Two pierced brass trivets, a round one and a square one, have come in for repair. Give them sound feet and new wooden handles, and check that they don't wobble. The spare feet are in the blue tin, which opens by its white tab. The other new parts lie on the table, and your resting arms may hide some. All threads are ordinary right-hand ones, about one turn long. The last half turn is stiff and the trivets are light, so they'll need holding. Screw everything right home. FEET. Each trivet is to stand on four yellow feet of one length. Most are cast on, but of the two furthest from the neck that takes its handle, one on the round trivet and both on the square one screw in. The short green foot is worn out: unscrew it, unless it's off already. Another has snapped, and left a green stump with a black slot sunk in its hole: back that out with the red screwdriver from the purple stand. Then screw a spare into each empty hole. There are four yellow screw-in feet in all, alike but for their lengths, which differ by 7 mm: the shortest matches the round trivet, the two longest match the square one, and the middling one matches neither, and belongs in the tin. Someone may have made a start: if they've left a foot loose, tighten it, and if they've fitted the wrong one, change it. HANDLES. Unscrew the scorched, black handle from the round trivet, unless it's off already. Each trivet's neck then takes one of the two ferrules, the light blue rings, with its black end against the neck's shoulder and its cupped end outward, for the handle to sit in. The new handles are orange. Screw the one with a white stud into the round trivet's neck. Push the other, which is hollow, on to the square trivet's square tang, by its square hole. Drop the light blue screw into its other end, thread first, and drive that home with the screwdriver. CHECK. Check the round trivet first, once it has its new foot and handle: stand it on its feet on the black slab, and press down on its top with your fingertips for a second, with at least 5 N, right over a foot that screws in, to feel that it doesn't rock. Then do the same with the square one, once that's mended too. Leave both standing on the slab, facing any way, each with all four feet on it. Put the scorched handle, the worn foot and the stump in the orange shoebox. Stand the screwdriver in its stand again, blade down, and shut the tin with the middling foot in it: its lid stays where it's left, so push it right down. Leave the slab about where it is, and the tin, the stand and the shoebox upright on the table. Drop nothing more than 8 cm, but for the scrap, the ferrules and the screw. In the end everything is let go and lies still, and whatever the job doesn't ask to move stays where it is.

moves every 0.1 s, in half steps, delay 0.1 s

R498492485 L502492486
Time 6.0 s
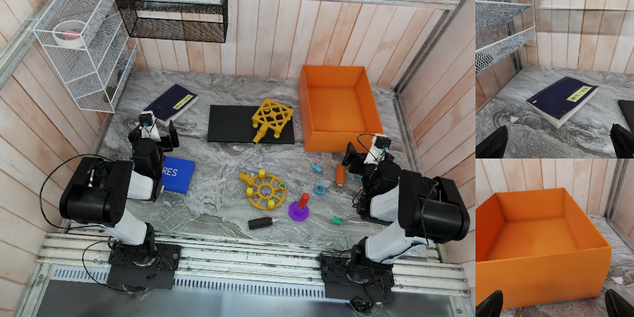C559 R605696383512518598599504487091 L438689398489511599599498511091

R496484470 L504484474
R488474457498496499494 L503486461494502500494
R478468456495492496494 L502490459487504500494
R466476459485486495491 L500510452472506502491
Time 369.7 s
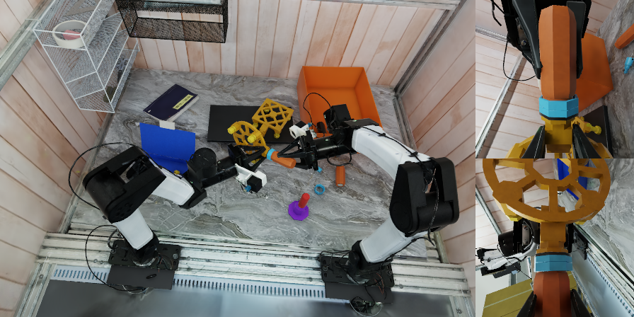C559 R532675357404527488528594482029 L523679366590500544515594470022

R499498502500500500473
R499498502500500500473
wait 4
L500498500501500498521
L500498500501500498521
L500500500500500500518
L500514500
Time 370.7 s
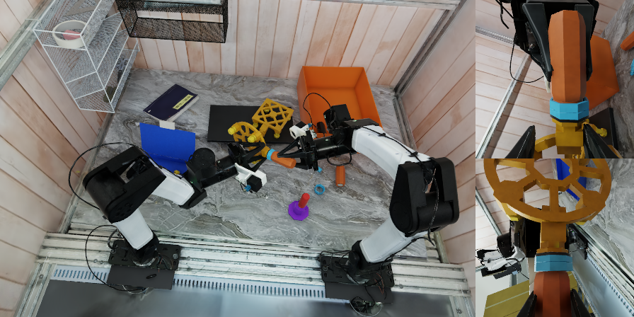C559 R532675357404527488529594480028 L523677366590496544518594472042

L500514500494500505500
L500514500494500505500
L500514500494500505500
L500514500494500505500
L484514491
L465510484
L432506470
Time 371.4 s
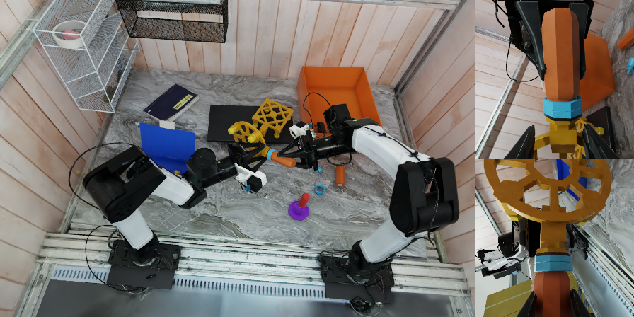C559 R532675357404527488529594481028 L521680365590499544516594470042

L409496463496498499500
L424488475486496498494
L452488492475494501494
L475494514458490502489
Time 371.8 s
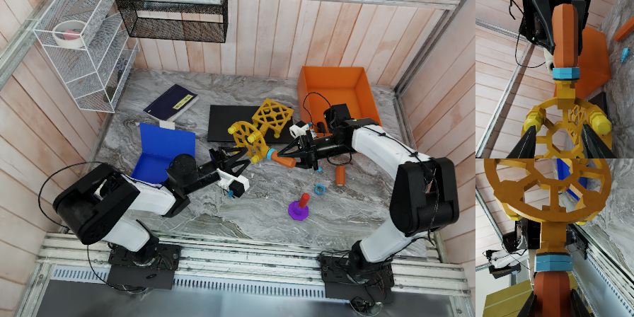C559 R532675357404527488529594482028 L509675362588498548519594470036

L482506526446486507493
L486502546429476506489
L485500558417468505493
R489496509501500490490 L484506570407458506489
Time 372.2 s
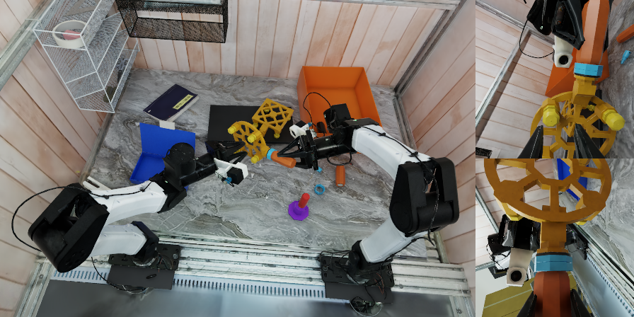C559 R532675357404527488529594482028 L508670367584510553521584450023

R479492521502498478490 L477518577400450506493
R453484545504498451490 L475532578396444505490
R438484561504502428490 L471546579394438504493
R430496573509508411490 L467554578395432502492
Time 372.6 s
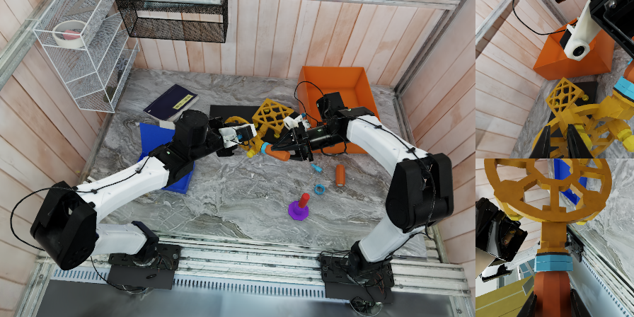C559 R524670364411543486544589490028 L508664381571534562536557427010

R434510574512512403490 L466554573398428501500
R449530573512520403490 L464550573402422500494
R466544571515524406490 L462546572406416500500
R502550544506526429490 L463540541433436501500
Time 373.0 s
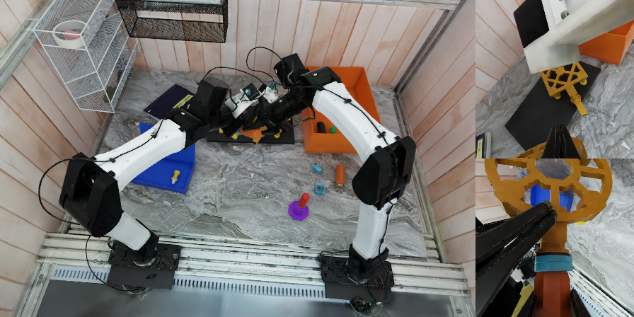C559 R506667376434575493575567502028 L508666396551561561563522426000

R527540522502522451490 L467544507453460503500
R529534492494514469490 L483526489477480500500
R523520492495510480490 L490510491487488500500
R515510505500510487490 L496502499496492501500
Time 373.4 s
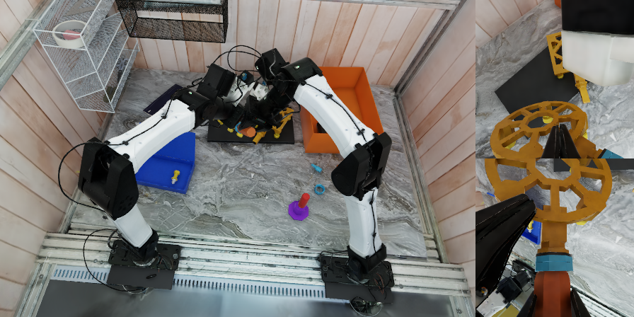C559 R508671378447585497585553498028 L503672397540573556574511433000

R514508510503510490490 L499498502498494499500
R509506511504508493490
R508504509503506497490
R504502507
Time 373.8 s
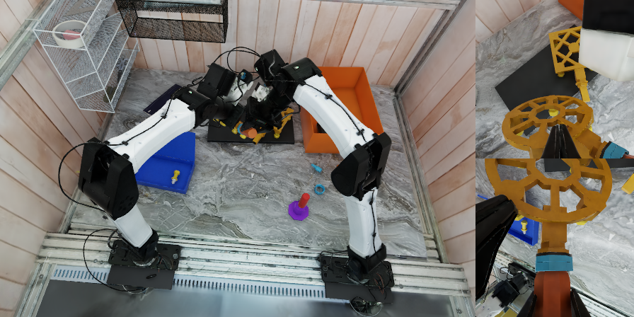C559 R509672378451587498587549495028 L503671397538573556576510436000

R501500504
hold
hold
hold
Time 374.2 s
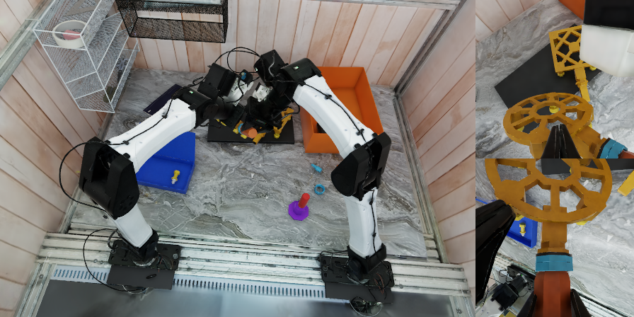C559 R509673379451587499587549495028 L503671397538574556576510436000

R500494500
R500492500
R502492499
R502492499
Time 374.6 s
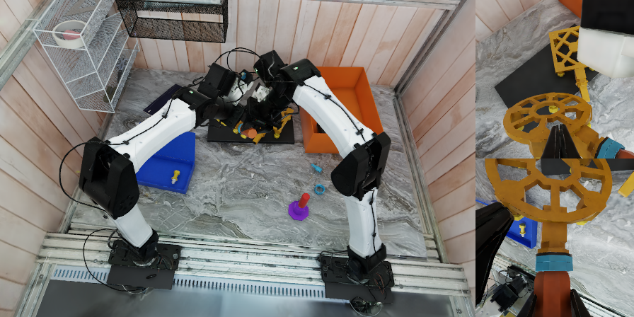C559 R509673379451587499587549495028 L503671397538573556576510436000

R502494499
R501492498
R501492498
R501492498 L492494506
R501492498 L486488511
R501494498 L470472524
R499494498 L452460536
R499496498 L435466545
L429478544
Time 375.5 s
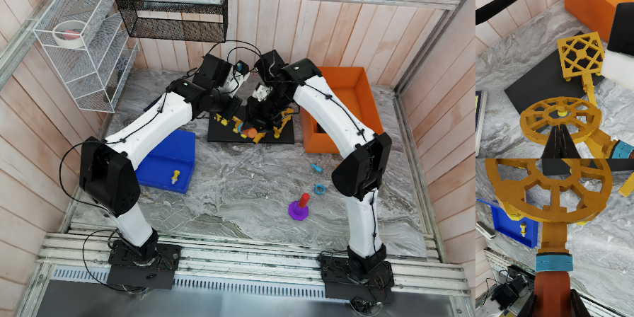C559 R509672379451587500587549495028 L497664404538571559577511438000

L426504541483510509500
L422518544473516515500
R491498508504500493490 L418532545466522517500
R482496518510502488490 L415544533461524520500
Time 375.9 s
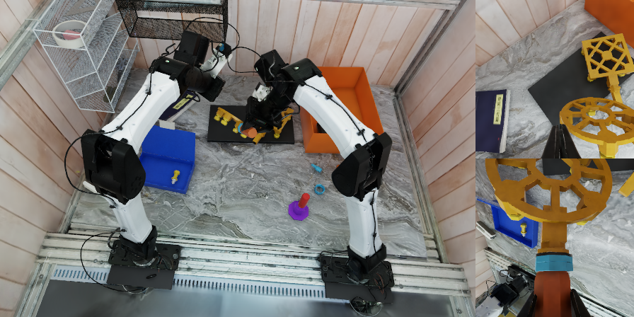C559 R509672379451587500587549495028 L485661416535576555576511436000

R470496533518504480490 L424562517457524519500
R457520541521508471490 L433572507457524519500
R450550550525514464490 L447586495456524516500
R452566557532520462490 L453594490458524515500
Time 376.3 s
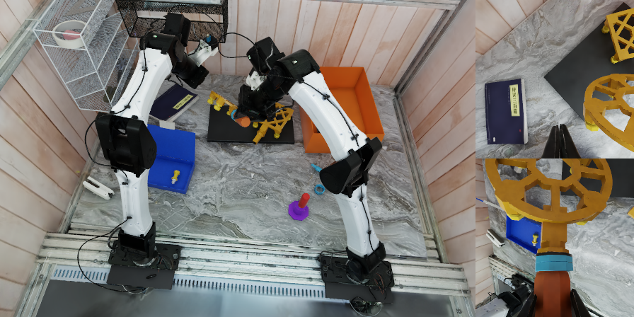C559 R501663385452586516588548504028 L473669425530587540571508430000

R465590554535522452490 L465592485466518511500
R472600560539524447490 L472586481471514506500
R478624567546528436490 L480562482480510503500
R481644572552530428490 L486548485487508500500
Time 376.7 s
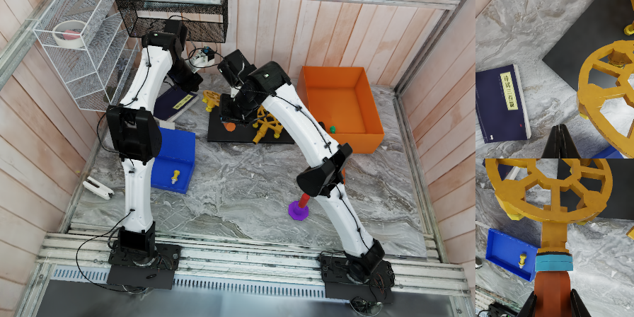C559 R494674387472591531596527506028 L468680425527592528566503425000

R490650568559532428490 L491538487488504499500
R498648564564530431490 L495528490490504497500
R508630559565528442490 L496518493493502496500
R504578566571526458490 L496518493493502496500
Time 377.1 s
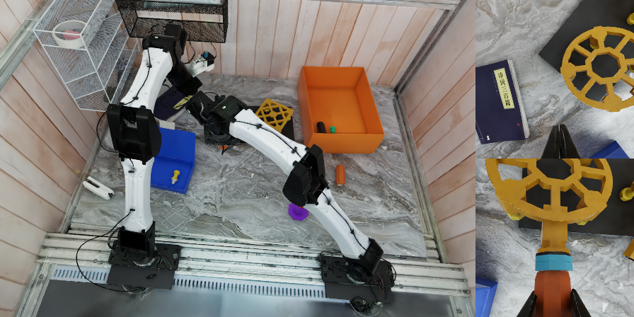C559 R492703389507588547599489505028 L468683425527593525564502424000

R500536565561522478490 L496518493493502496500
R509532555546520484490 L496518493493502496500
R518534537531516486490 L496518493493500496500
R520534525521514485490 L498514493
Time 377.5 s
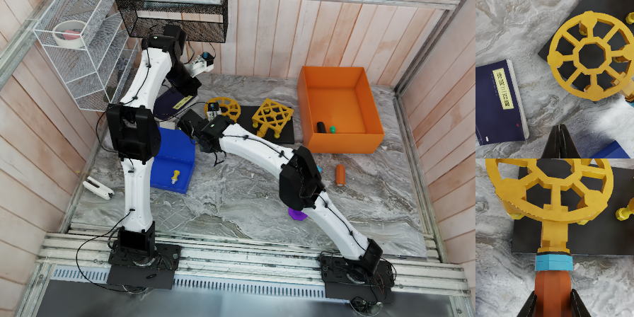C559 R490706395512578562599486499028 L467684424528593524564500423000

R519520520519514487490 L501508496
R517510520520514489490
R517510520519514487490
R518512518519512487490
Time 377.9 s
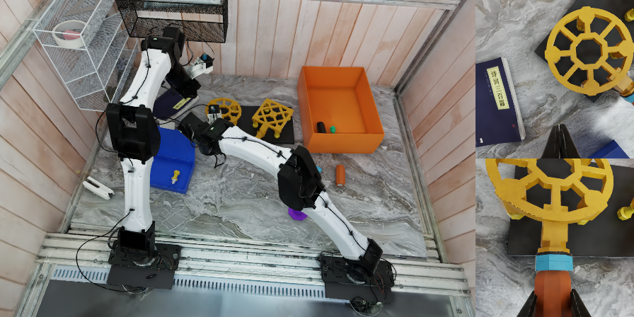C559 R490707395513577563599486497028 L467685424529593522564498423000

R518514516514510487490
R516512511512508489490
R515506506509506490490
R512504503507504492490
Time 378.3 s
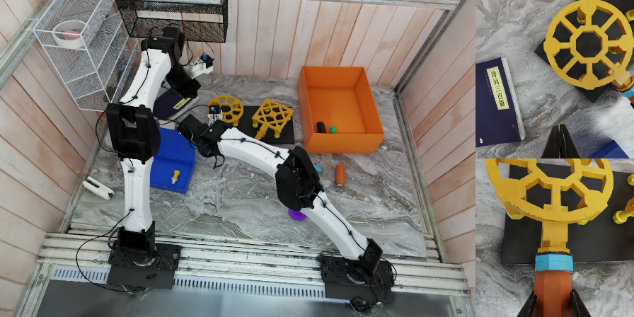C559 R491708397517573566598483493028 L467685424529593522564498423000

R508502500504502493490
R506502500
R504502499
R502502499
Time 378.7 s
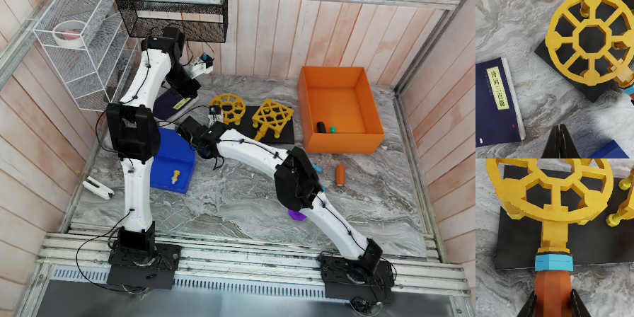C559 R492708397520571568598481491028 L467685424529593522564498423000

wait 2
R500512500
R500524500497500497490
R500534500
R498540499
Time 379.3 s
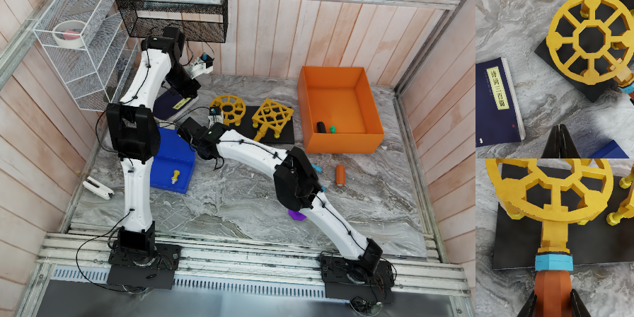C559 R492711397521571567597479492028 L467685424529593522564498423000

R498528501
R497516503
R495510503
R498512501
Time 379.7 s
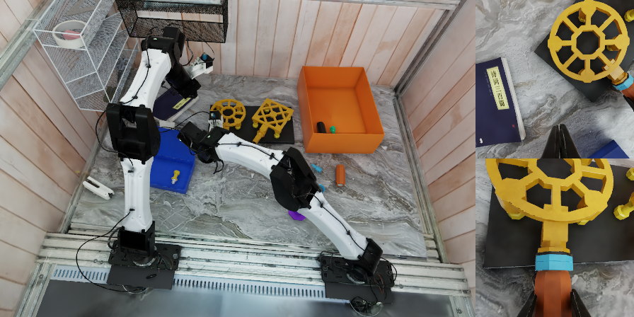C559 R492715397521571567597479491028 L467685424529593522564498423000

R498512499
R500510500
R501508498
R501508498
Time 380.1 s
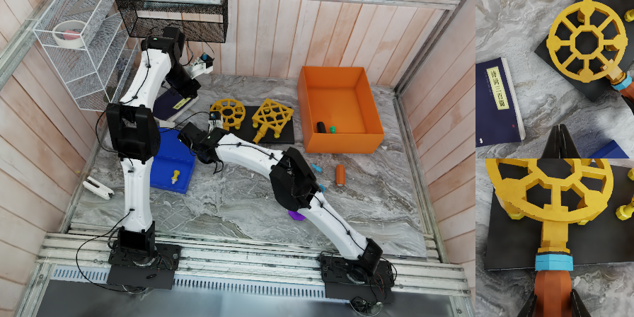C559 R492715398521570568597479491028 L467685424529593522564498423000

R501508498496498499521
R501508498496498499521
R501508498496498499519
R500512494494498498500
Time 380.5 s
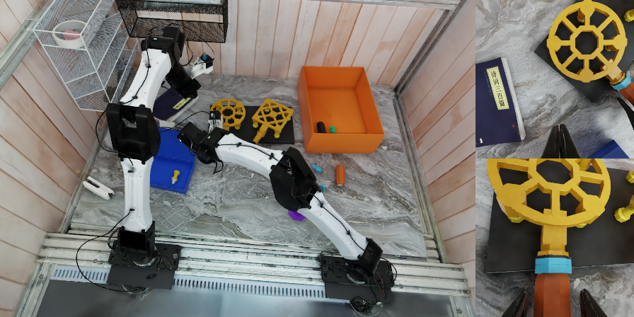C559 R492714398521569569597480490048 L467685424529593522564498423000

R500512492494498498500
R500512494494498498500
R500512494494498498500
R500512494494498498500
R500510494494498498500
R500508494
R499504496
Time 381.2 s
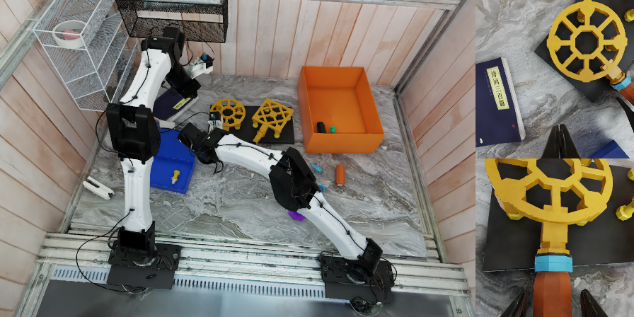C559 R492716397522570568597478491048 L467685424529593522564498423000

hold
hold
hold
R499496502
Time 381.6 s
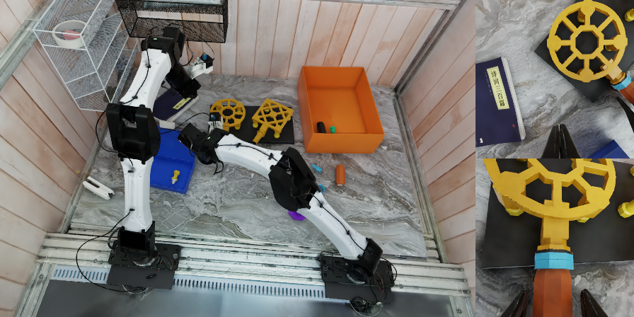C559 R492716397522571567597478492048 L467685424529593522564498423000

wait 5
R498480493
R496462486
R493426475501504502500
R487390465502508507500
R498390470505514510500
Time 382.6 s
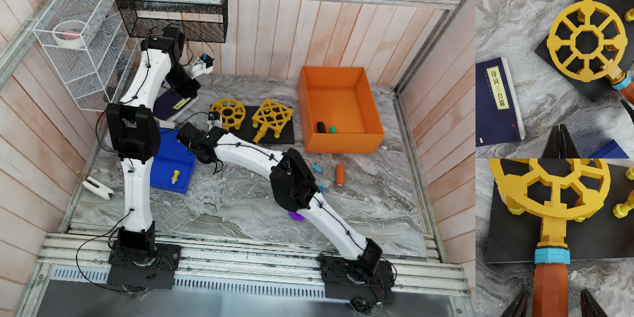C559 R490708395521571567598479492048 L467685424529593522564498423000

R520420475503518505500
R556472479499522498495 L513506506502494499500
R575488487499524498495 L528514512505490497500
R605488489501530502495 L552528522510478493500
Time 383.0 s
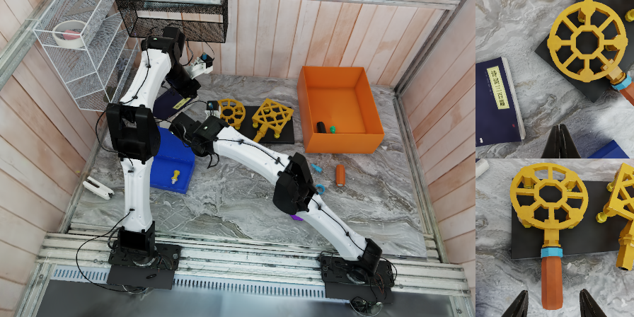C559 R492702390524573564597480486044 L467686424528593523566499425000

R622454496514536517500 L573536530515470490500
R641432508523546530500 L587528538522462488500
R648430514529550538500 L589502553531456486500
R627454514529546536500 L584488562536452484500
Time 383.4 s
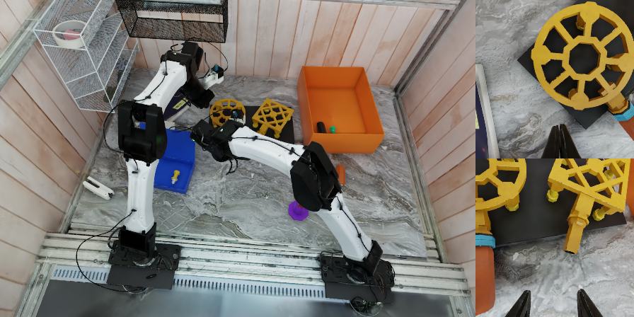C559 R515701387534574558593481469042 L480699425526593525574497433000

R607484511527542529500 L581486565537450482500
R564502510522530523500 L578492562532456482500
R535508510520524518500 L580500561527460485500
R513498512518516516500 L573516555520472489500
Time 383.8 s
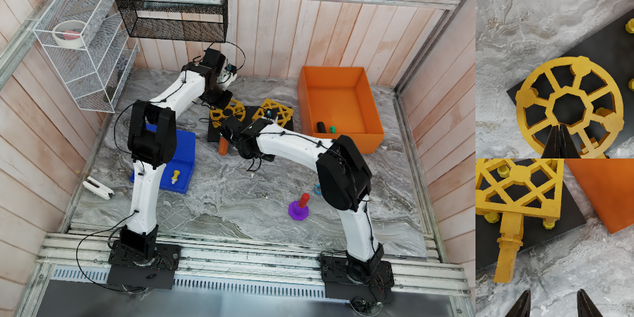C559 R530704387538574556588490453042 L494700431526587542585500448000

R509490513517514513500 L568538551512480493500
R508486509514510510500 L544540540507486496500
R509484505512508508500 L524530530507490496500
R510482503509506505500 L510514522509492497500
